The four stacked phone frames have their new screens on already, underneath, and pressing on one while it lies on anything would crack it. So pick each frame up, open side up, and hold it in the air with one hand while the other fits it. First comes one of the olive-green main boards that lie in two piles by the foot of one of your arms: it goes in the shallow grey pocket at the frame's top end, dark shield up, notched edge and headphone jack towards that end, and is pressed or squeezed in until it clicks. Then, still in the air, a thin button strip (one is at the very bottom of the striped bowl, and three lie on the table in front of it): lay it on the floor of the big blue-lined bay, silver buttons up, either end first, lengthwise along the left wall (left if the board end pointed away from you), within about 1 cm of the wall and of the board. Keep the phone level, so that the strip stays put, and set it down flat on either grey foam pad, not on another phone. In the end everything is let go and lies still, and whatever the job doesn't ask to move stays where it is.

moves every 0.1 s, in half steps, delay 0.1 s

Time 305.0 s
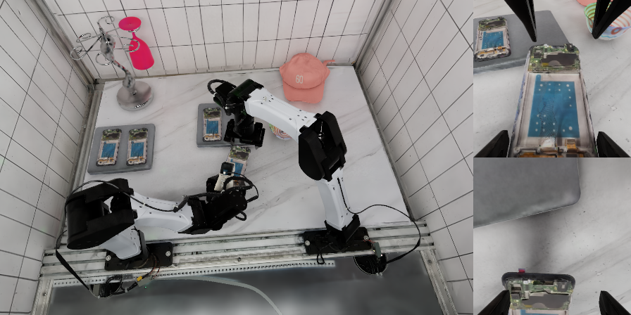C562 R509700369502600499598498482073 L495706341523548584597499474073

R559466539503456506500 L498510493494504503490
R562468542503452506500 L500508494
R567470546503450506500 L501506496
R559472542503452506500 L500504497
R562474545504452504500
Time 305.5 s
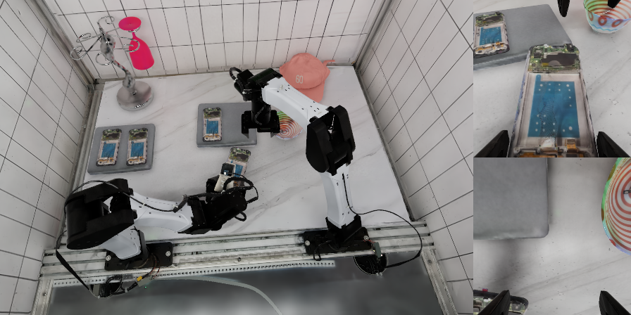C562 R520700378502600498600498503073 L495707340524551583596500472073

R560478548504450504500
R552478546504452504500
R557482553504452504500
R561486555504450504500
R557488548503454503500
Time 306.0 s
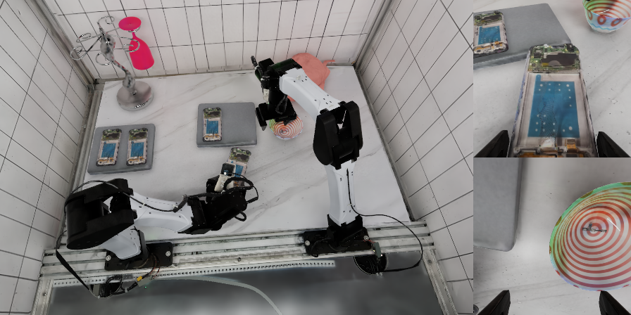C562 R533700388501600499597499526073 L495707340524551583596500472073

R554488545503456503500
R545486540504458504500
R541484535504460504500
R533484529504466504500
R523482522504474504500
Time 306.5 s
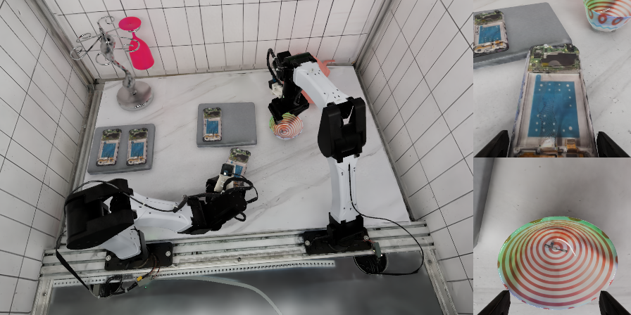C562 R544702397501600500588499547073 L494707340524551583596500472073

R513488515502478504500
R509492511500482503500
R509496511499484504500
R509496508497488503500
R510494507499490504500
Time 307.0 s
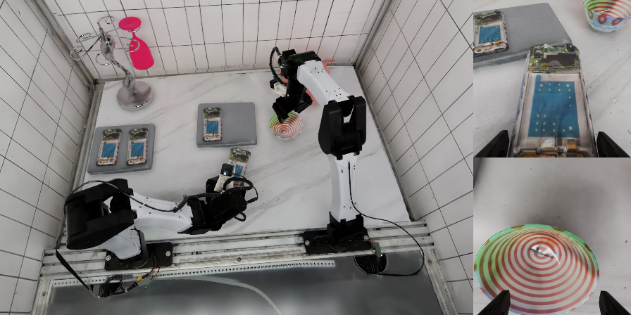C562 R547704400501600499584500555073 L494707340524551583596500472073

R509492508499490504500
R507492507499490504500
R506488505499492504500
R501486501500494506500
R499480499502496504500
